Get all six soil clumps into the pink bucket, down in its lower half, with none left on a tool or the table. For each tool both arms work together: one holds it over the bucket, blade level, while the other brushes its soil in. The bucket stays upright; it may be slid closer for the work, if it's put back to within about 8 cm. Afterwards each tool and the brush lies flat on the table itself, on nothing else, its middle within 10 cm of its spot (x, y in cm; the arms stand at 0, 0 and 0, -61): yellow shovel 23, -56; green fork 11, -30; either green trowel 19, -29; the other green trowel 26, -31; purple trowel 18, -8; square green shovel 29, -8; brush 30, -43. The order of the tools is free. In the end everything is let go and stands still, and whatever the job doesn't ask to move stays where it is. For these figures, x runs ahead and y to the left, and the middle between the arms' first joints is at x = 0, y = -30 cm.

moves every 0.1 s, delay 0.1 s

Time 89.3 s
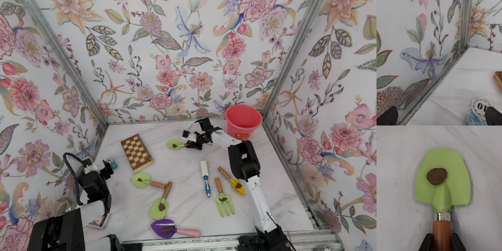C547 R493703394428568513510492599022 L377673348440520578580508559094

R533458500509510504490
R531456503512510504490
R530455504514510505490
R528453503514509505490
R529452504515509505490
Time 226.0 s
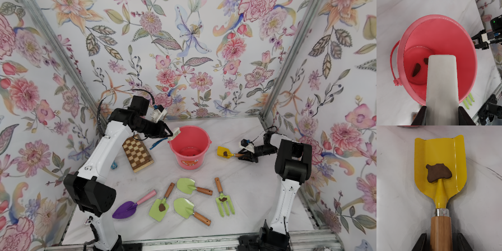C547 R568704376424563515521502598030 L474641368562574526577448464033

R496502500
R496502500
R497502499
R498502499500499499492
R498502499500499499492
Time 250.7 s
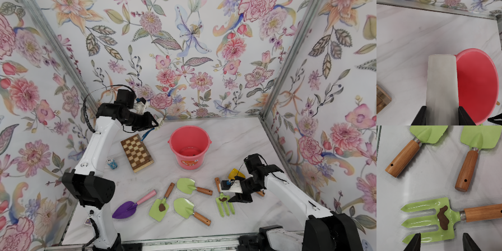C547 R537688313443582494491501600045 L456639381548577543587453487033

R420478514509474501500 L499498503
R417479514510473502500 L499498502
R415479514510472504500 L500499502
R414479514510471504500 L499499501
R415480515509469504500
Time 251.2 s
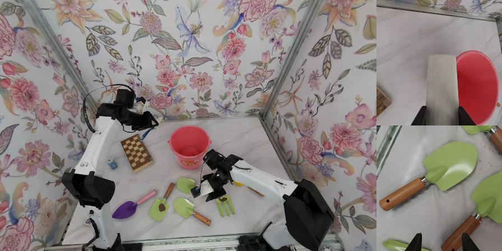C547 R509687314460590481452497588043 L456638382548576544587453487033

R417482514508467504500
R421485518507465504500
R425487521507464504500
R441489519505470505500
R456490513502475505500
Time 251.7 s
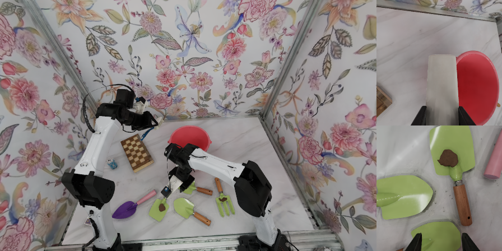C547 R479686324473594481420490559043 L455638382548576544587453487033

R477489501498483505500
R485488495496489506500
R489489489495494507500
R486488490495496508500
R483488493496497510500 L500502499
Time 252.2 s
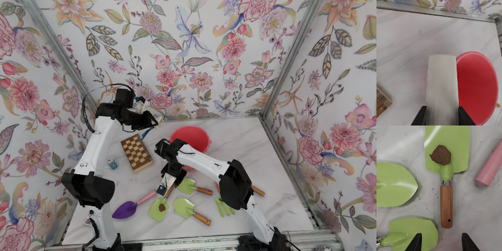C547 R475686327481596480411492545043 L456638383548576545587453486033

R482488493496498510500 L501502499
R482489493495498510500 L500502499
R483490493495499509500 L500502499
R487493494495499508500 L500502499
R491498494496500505500 L500502499
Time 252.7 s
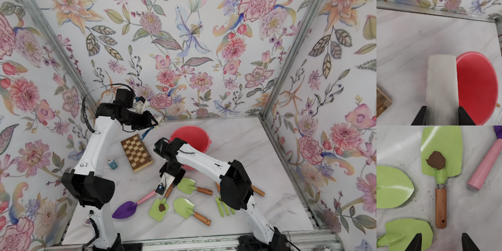C547 R472684327477595479411488544043 L456638383548576545587453486033

R494500496497500503500 L500502499
R497501498 L500502499
R499502499 L500502499
R500503500
R501503500
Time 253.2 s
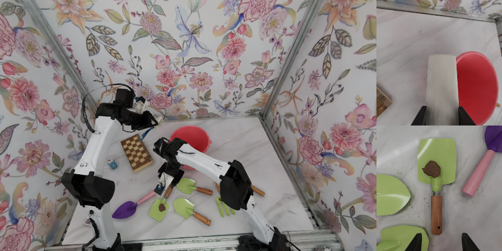C547 R470683325473593476411485544043 L456638382548576545587453486033

R502502500
R502502500
R502502500
R502502500
R502502500
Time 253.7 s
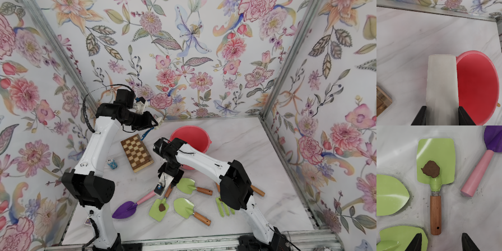C547 R470683325473593476411485544043 L455639382548576544587453487033

R502502500
R502502500
hold
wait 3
R500508501
R498517501
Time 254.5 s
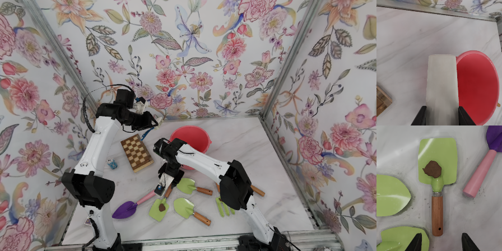C547 R470684325473593475411486544043 L455639382548576544587453487033

R497529501501500500493
R494532501501500501493
R492527502
R490523503503500502500
R490518503503500503500
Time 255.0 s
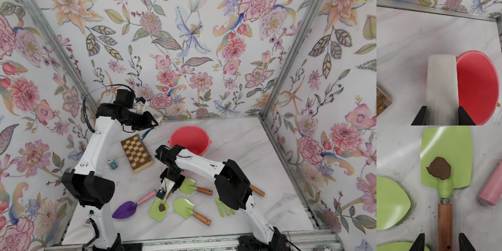C547 R471695324476593474411489544037 L455639382548576544587453487033

R492516502503500503500
R493514502
R494512502
R494509502
R495508502
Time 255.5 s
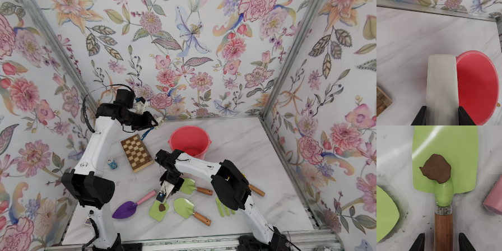C547 R469701323474593475411487544037 L455638382548576544587453487033

R496508501
R497509501
R497509500
R497507500501500500491
R498504501501500500491
